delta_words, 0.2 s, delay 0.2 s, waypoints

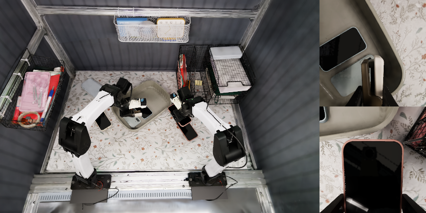R 135 884 460, -13 95 28, 83 -4 55, 75. L -138 859 450, 33 94 3, 16 -2 -99, 25. Camera 992, 2 87 50, 100 -2 0

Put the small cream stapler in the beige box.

R right 44 near 41 tipaway 2 cw 3 close 41 L right 63 up 10 away 65 tipaway 4 ccw 14 tipright 3 close 25
